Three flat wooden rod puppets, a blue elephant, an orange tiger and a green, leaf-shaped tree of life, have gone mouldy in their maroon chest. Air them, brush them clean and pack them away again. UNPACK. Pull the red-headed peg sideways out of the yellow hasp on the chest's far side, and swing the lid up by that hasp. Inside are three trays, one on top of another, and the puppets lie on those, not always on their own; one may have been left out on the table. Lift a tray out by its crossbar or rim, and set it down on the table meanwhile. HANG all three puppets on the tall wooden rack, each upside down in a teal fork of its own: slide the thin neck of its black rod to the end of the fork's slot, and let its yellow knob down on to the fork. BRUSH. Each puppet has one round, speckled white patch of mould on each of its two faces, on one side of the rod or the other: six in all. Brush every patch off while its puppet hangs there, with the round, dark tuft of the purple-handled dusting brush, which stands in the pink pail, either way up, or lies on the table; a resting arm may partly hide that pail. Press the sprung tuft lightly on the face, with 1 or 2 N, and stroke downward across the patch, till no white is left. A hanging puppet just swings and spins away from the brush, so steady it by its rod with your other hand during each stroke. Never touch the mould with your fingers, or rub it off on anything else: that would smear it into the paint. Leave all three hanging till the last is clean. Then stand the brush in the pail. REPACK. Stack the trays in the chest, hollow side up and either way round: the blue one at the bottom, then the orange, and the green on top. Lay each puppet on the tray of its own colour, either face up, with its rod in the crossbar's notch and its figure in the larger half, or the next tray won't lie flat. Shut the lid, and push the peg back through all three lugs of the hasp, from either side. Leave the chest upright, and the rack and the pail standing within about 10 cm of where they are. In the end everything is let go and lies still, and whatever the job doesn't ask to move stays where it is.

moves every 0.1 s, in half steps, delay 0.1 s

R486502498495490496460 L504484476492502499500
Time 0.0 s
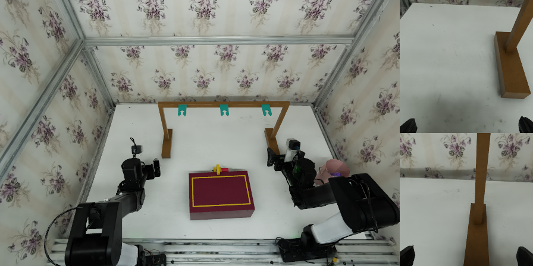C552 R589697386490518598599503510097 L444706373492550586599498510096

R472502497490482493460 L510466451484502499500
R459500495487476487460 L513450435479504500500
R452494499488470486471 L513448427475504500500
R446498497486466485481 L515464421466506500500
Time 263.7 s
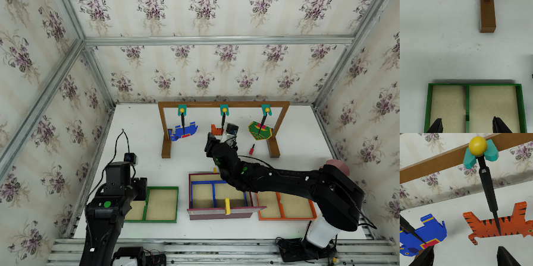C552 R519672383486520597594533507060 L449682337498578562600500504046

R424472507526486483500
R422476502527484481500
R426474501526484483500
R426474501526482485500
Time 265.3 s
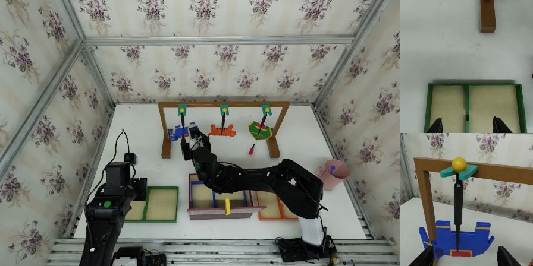C552 R494672385470504595595497530060 L449682337498578562600500504046

R483484494506496508500
R485486495504496508500
R485486495503496509500
R487490496504496508500
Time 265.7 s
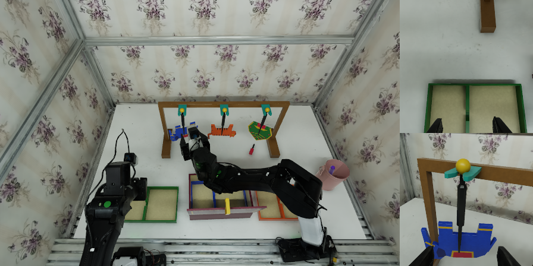C552 R493671385469503595595497531060 L449682337498578562600500504046

R490494497503498505500
R496498499
hold
hold
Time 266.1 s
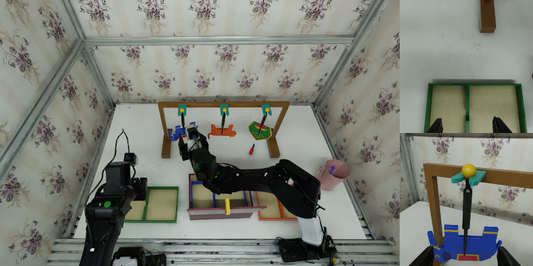C552 R492670384468500595595499532060 L449682337498578562600500504046

hold
hold
R492496525513500506479
R485492548524502512479
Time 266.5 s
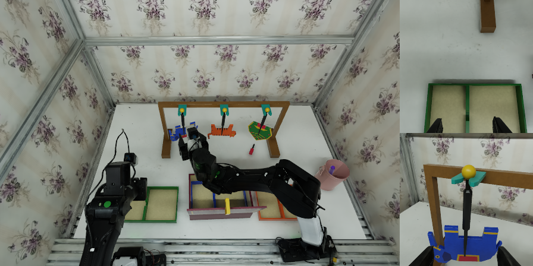C552 R491670384468500595595499532055 L449682337498578562600500504046

R478492567531502514488
R487492572531502514500
R501480557525502512500
R500470544520502511500
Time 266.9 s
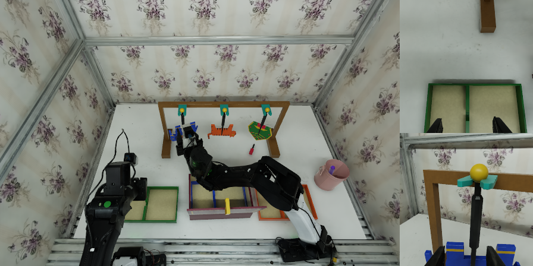C552 R486672393468487594595500532039 L449682337498578562600500504046

R497470535513500506500
R493480534508500502500
R500498527
R505502525
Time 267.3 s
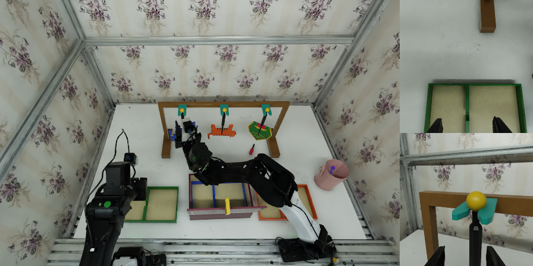C552 R485667397469478592594504533039 L449682337498578562600500504046

R504500520
R503492518
R505488516497500495500
R506496514496502492500
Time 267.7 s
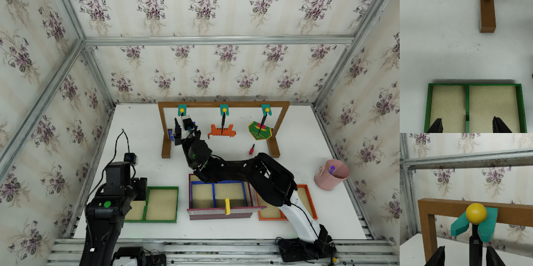C552 R484665399469477592594504533039 L449682337498578562600500504046

R508498513496502492500
R508494513
R511494512
R511492512
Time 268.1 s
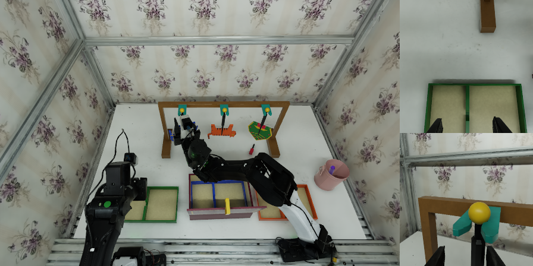C552 R484665399468478592594503533039 L449682337498578562600500504046

R511492512
R511490510
R507488504
R504484499
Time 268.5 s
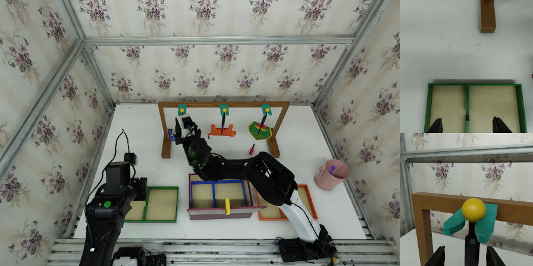C552 R485667401469480593595501532039 L449682337498578562600500504046

R501482496
R501484496
R501490496
hold
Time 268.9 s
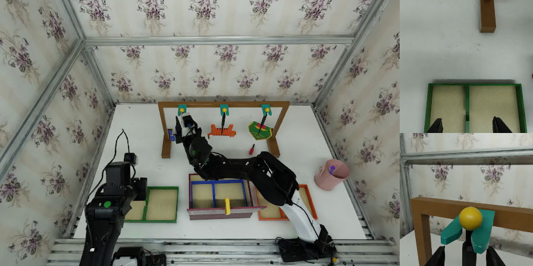C552 R485664401469480593595501532039 L449682337498578562600500504046

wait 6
R499504497
hold
hold
hold
hold
hold
R502504501500500500461
R502504501500500500461
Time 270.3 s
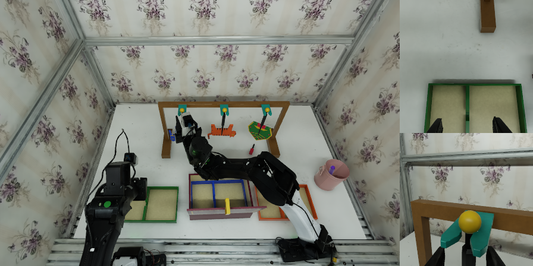C552 R485664401469479593595502532028 L449682337498578562600500504046

R500506500500500500484
R498506499500498500490
R498506499500498500490
R497506501500498500490
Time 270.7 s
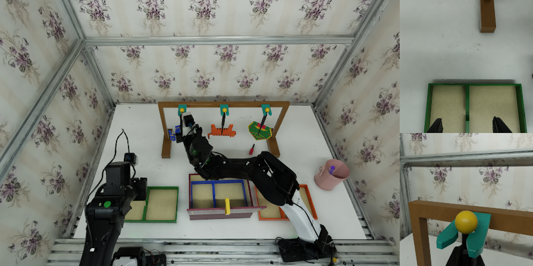C552 R486664401470479593595502532012 L449682337498578562600500504046

R495496496
R492488491
R494488494
R495490496
R496490494
R496488494
R496490494
R496490494
R495490496
R495490496
R495490496
R495490496
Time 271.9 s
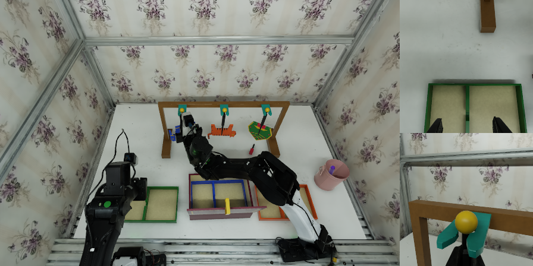C552 R486664401469479593595502532012 L449682337498578562600500504046

R497492497
R497492497
R497492497
R497492497
R498494499
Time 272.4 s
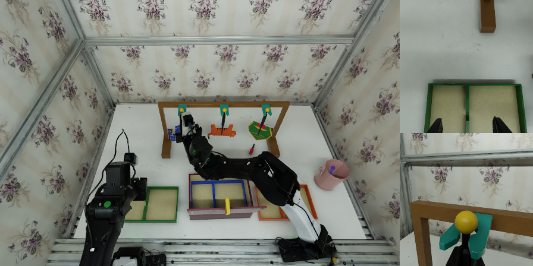C552 R485663401469480593595502532012 L449682337498578562600500504046

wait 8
R501496498
R500496494
R501498490
R502496488
R502498482
R503498478
R505498472
R504502468
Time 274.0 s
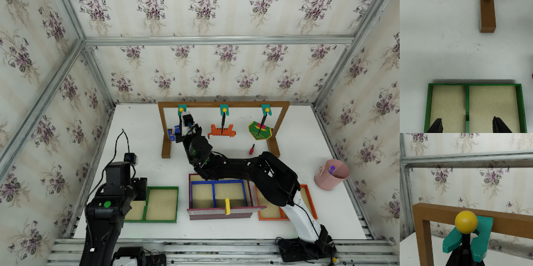C552 R485662400469479593595502532012 L449682337498578562600500504046

R503504465
R502508469
R502512475
R506514487
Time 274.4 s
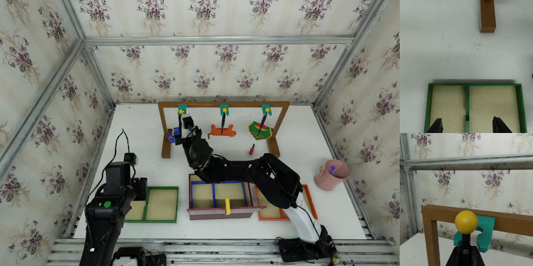C552 R485661396468479592594503533012 L449682337498578562600500504046

R510514495
R513514498
R513514500499506497490
R513514500499506497490
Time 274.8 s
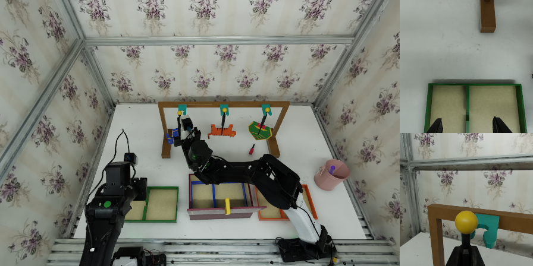C552 R484661395467478592594503534012 L449682337498578562600500504046

R513512500
R510510501
R508504502
R506500502
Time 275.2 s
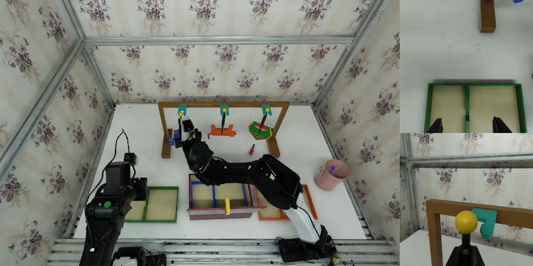C552 R485663395468479592594502533012 L449682337498578562600500504046

hold
hold
hold
hold
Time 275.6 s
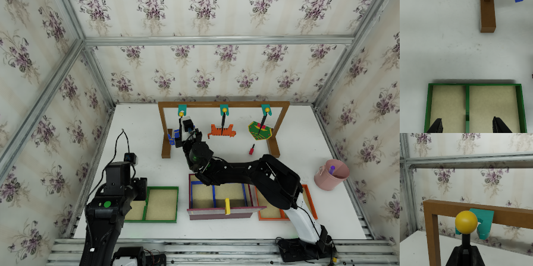C552 R486662395469479593595502532012 L449682337498578562600500504046

hold
R501496471496496494490
R504492441491492489490
R501492444493492489490
R500488456487486481490
R502504473480484470490
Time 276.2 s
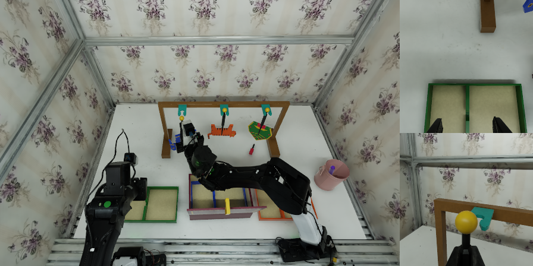C552 R487659386465482592594500535012 L449682337498578562600500504046

R507524477471480459490
R505528477468476456490
R506540475467474454490
R509556473463472450490
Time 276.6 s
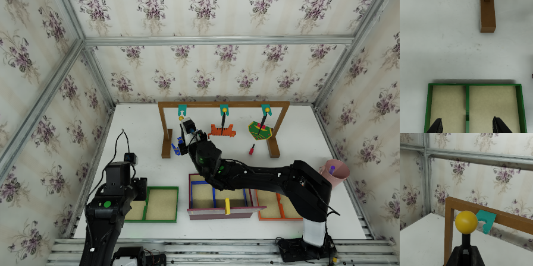C552 R488653381455494589589491544012 L449682337498578562600500504046

R512568470462472448490
R514572469462472448490
R517570466463472450490
R518562464465472453490
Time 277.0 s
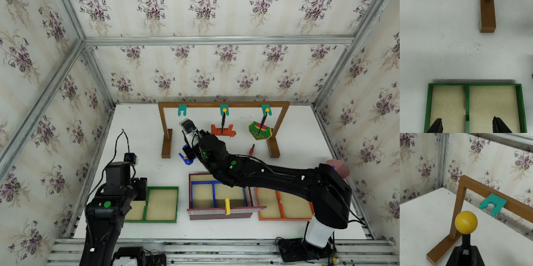C552 R491657375445517581579480558012 L449682337498578562600500504046

R519552462467472454490
R519544460468470456490
R522548457470470457490
R527554456468470456490
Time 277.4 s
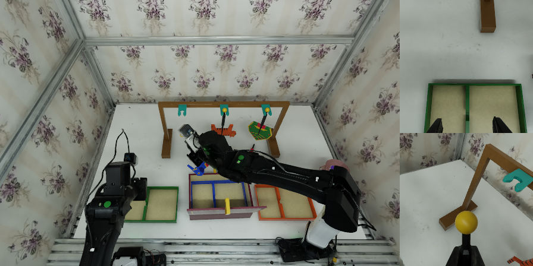C552 R493662368440540569565474572012 L449682337498578562600500504046

R527560454469470454490
R530560453469472454490
R531560451469472454490
R533564450469472454490
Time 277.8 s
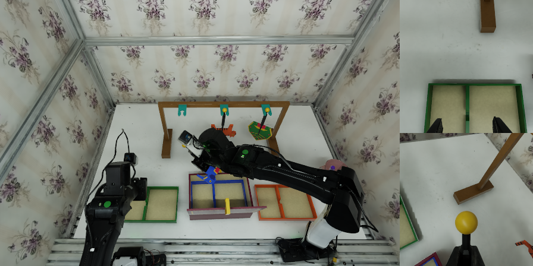C552 R497667361441559554549473583012 L449682337498578562600500504046

R535570450469470454490
R535580450467470452490
R536588448466470449490
R536592448464470448490
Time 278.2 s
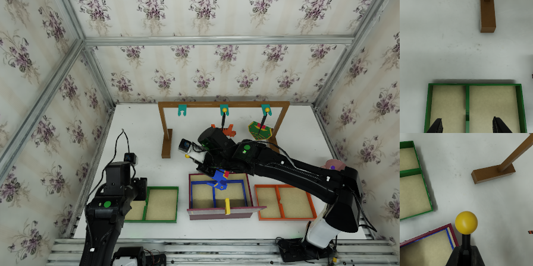C552 R501671354446574539532475591012 L449682337498578562600500504046

R539592445463470450490
R540592441463470450490
R538592441465470453490
R534586446467472458490
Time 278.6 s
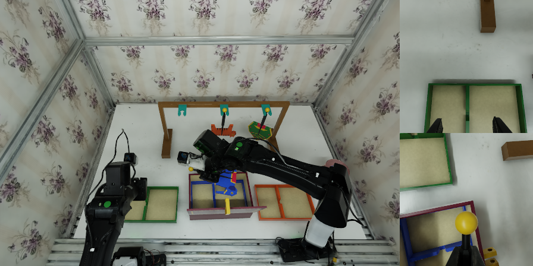C552 R504680348456587524517481597012 L449682337498578562600500504046

R532576454470476463490
R525566462474482471490
R519556468478486476490
R515552473481490481490
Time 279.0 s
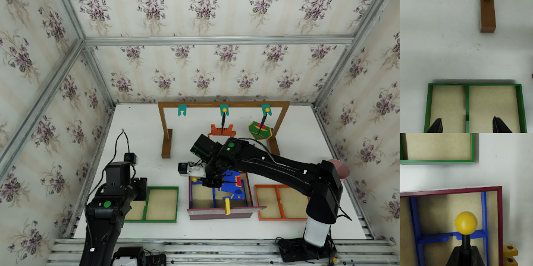C552 R508689343469594510503490599012 L449682337498578562600500504046

R514548475483492482490
R514550475483492482490
R516554476483492482490
R519558475483494480490
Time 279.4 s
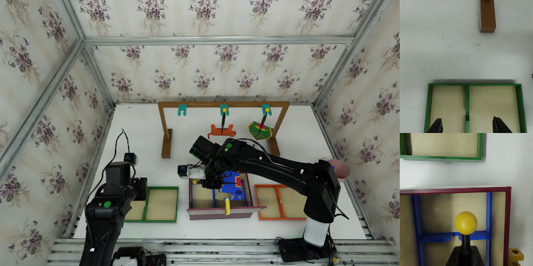C552 R508691342470595508499492600012 L449682337498578562600500504046

R519558475483494480490
R518554476483496482490
R515548480485496482490
R516542482484498484490
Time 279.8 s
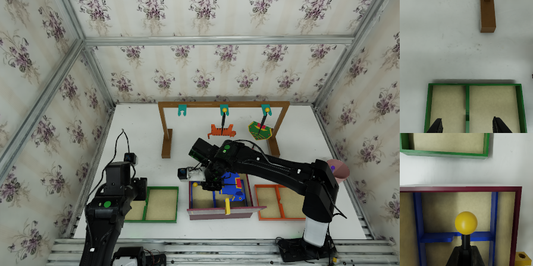C552 R509693341472596506497493600012 L449682337498578562600500504046

R514540482486498485490
R514540482486498485490
R516538482486498485490
R516534484488498486490
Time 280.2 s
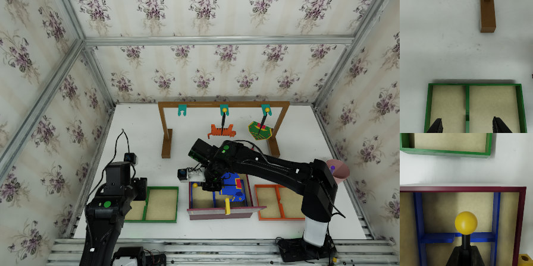C552 R509695341473596504497495600012 L449682337498578562600500504046

R513520487490500491490
R509508492495500496490
R504500495
hold
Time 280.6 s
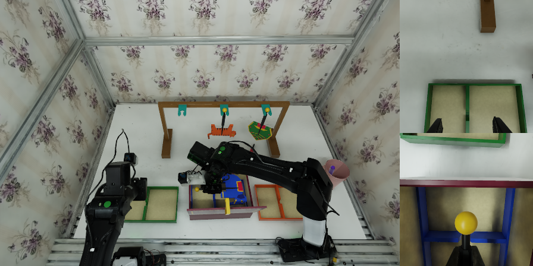C552 R510698339478598499496500600012 L449682337498578562600500504046

hold
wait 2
R499508502503500503490
R499516502504500506490
R497528503504500506490
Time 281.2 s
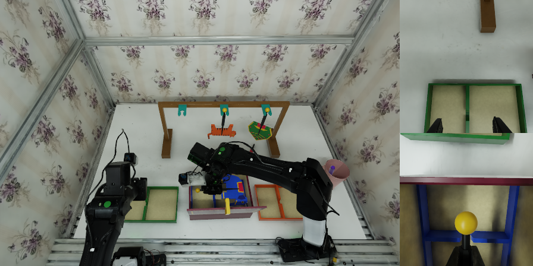C552 R511700338479598498496501600012 L449682337498578562600500504046

R489526507508500509490
R482522509509500511490
R482520511509500511490
R482516511507500511490
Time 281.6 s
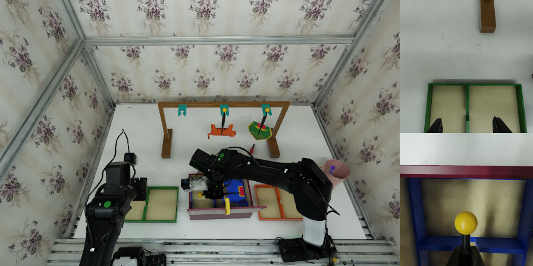C552 R513708337480598498496501600012 L449682337498578562600500504046

R481504513507502511490
R483504513506502508490
R486506512506502506490
R489512509504500506490
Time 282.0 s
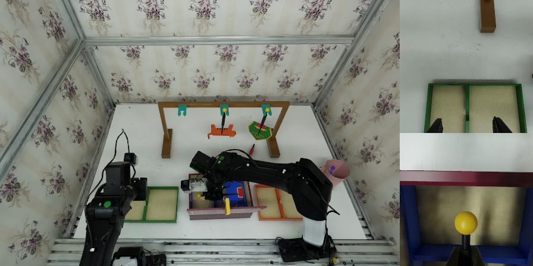C552 R512710338478598499495500600012 L449682337498578562600500504046

R491516508
R491518508
R491514510
R491512510
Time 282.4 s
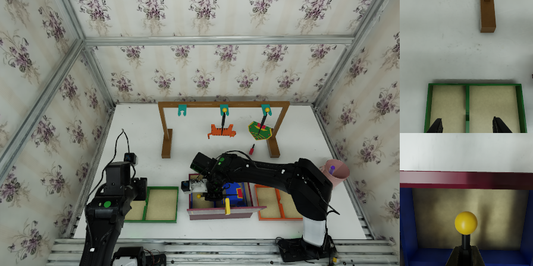C552 R512712338477597499495499600012 L449682337498578562600500504046

R491508508
R491508508
R494508506
R494508506
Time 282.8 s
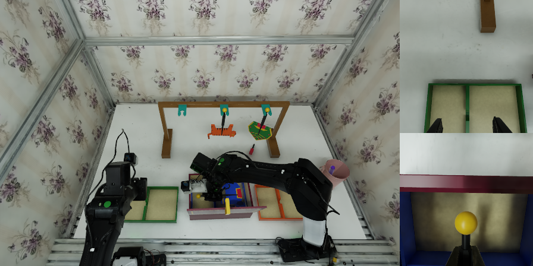C552 R511712338476597500495499600012 L449682337498578562600500504046

R496506505
R496504505
hold
hold
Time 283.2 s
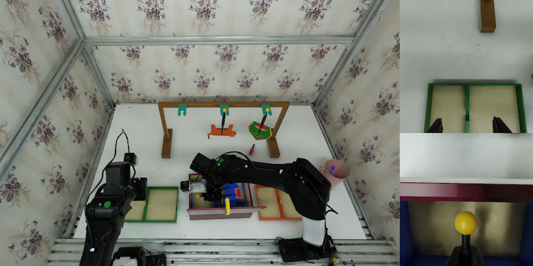C552 R511713338476597500495499600012 L449682337498578562600500504046

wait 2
R501506503
R501512503
R501518503
R504520501
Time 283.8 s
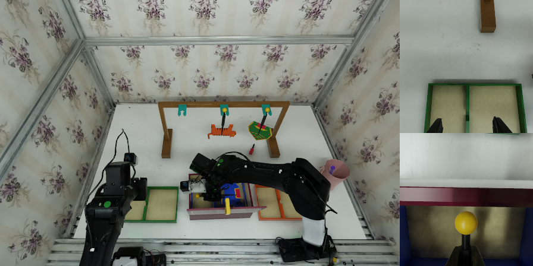C552 R510714339476597500495498600012 L449682337498578562600500504046

R501516503
R499514502
R499514504
R499514504
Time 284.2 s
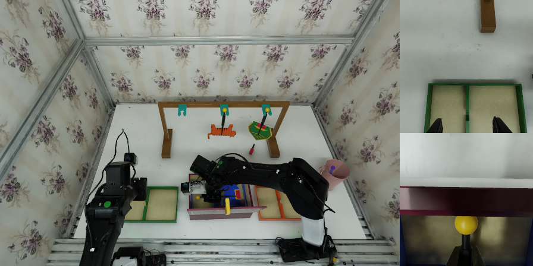C552 R511717339476597500495499600012 L449682337498578562600500504046

R501510503
R499504502
hold
hold
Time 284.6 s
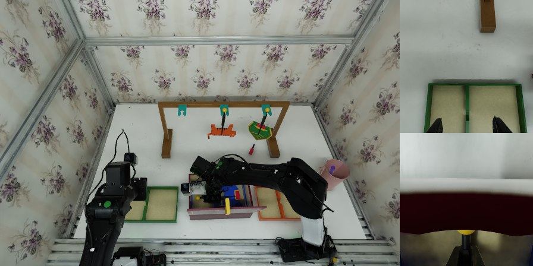C552 R511718339476597500495498600012 L449682337498578562600500504046

hold
hold
R502500501501502498528
R502500501501502498528
R502500501500502500521
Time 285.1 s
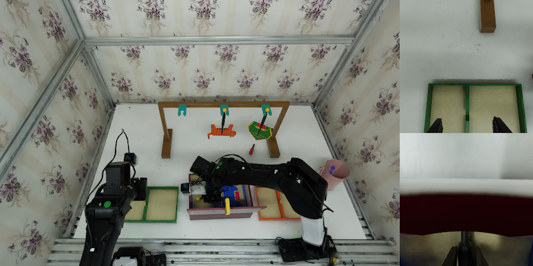C552 R511718339476597501495498600028 L449682337498578562600500504046

hold
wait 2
R498462499
R498424499
R498388499
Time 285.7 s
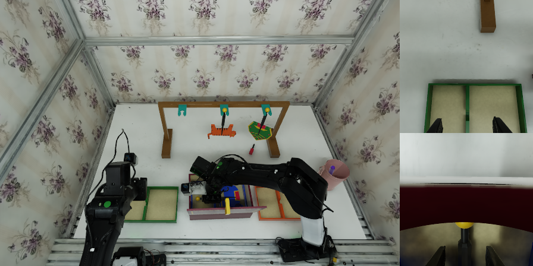C552 R511718339477597501496498600038 L449682337498578562600500504046

R496360501
R524368497499512502500
R552388494497524497500
R583426491494538494500
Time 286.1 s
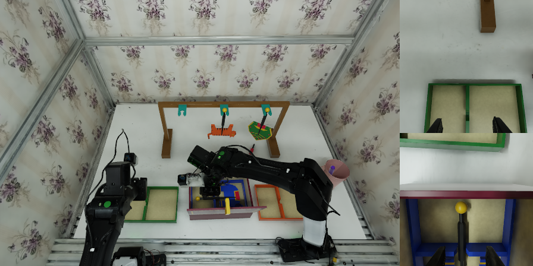C552 R509701340475597502498497600038 L449682337498578562600500504046

R595450499492548491500
R597470504492552493500
R597480504492554493500
R593486505494554494500
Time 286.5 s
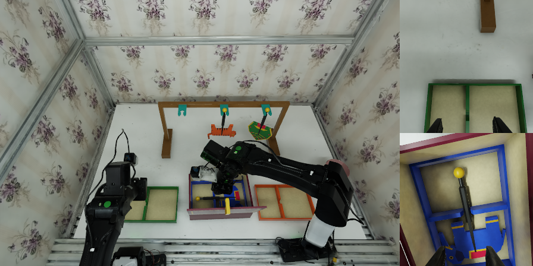C552 R523695339479598503519501598038 L449682337498578562600500504046

R591486506496556494500
R589486505495556496500
R589488505495556496500
R589490504495554496500
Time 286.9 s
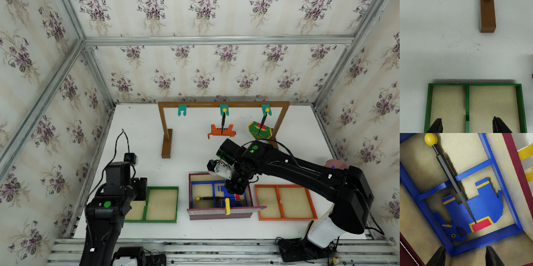C552 R535695339483598505542503591038 L449682337498578562600500504046

R589490504497554497500
R590492502497554497500
R590494500497554497500
R589500499497554495500
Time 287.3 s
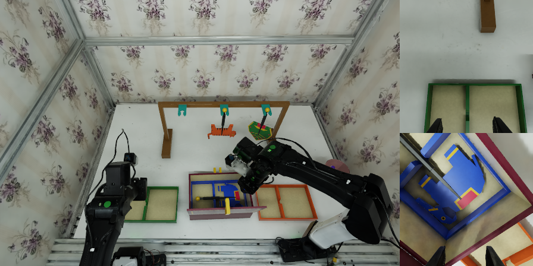C552 R550695340487599506568504573038 L449682337498578562600500504046

R587504497497554495500
R583510497498554493500
R583512497498552493500
R580516499498552493500
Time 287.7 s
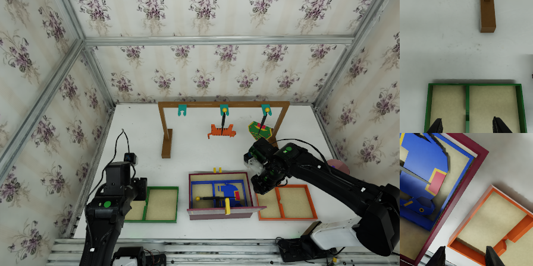C552 R561696340491599507584504555038 L449682337498578562600500504046

R580518499498552493500
R555510499499536496500
R549508499499534496500
R544508500501530496500
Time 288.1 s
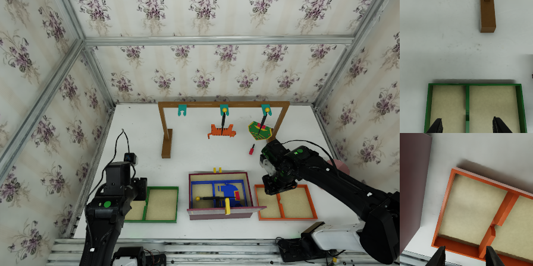C552 R573700339496600506595502530038 L449682337498578562600500504046

R549510499501532496500
R535504501503524497500
R528500503505520497500
R524500504505518497500
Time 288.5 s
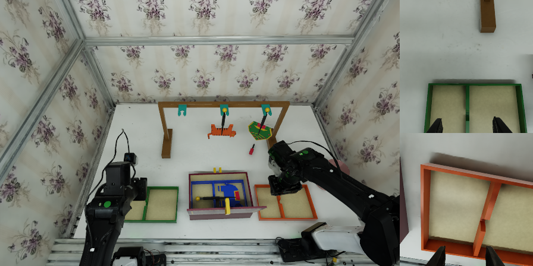C552 R579703338499600504599500516038 L449682337498578562600500504046

R527500502503518497500
R527500502503516497500
R525500502503514497500
R525500502503514497500
